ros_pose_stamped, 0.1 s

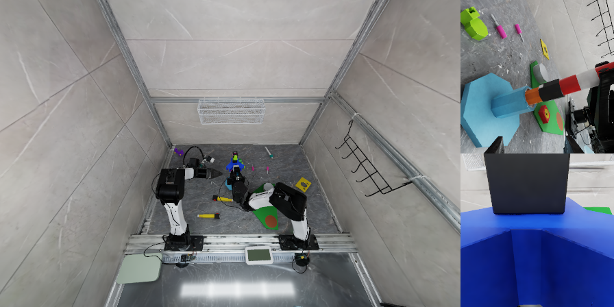R 366 35 183, 99 10 1, 10 -99 -2, 20. L 374 129 112, 9 -98 -20, -46 -22 86, 48. Camera -122 65 910, 65 -1 -76, -1 -100 0
right_pose: {position: {x: 0.3660, y: 0.0355, z: 0.1830}, orientation: {x: -0.703, y: -0.027, z: -0.709, w: 0.044}}
right_gripper: {position: 0.0197}
left_pose: {position: {x: 0.3739, y: 0.1294, z: 0.1124}, orientation: {x: 0.760, y: -0.156, z: 0.181, w: 0.604}}
left_gripper: {position: 0.0477}

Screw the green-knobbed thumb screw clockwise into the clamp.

right_pose: {position: {x: 0.3649, y: 0.0349, z: 0.1756}, orientation: {x: -0.699, y: -0.094, z: -0.702, w: 0.094}}
right_gripper: {position: 0.0000}
left_pose: {position: {x: 0.3738, y: 0.1295, z: 0.1125}, orientation: {x: 0.760, y: -0.156, z: 0.181, w: 0.605}}
left_gripper: {position: 0.0476}
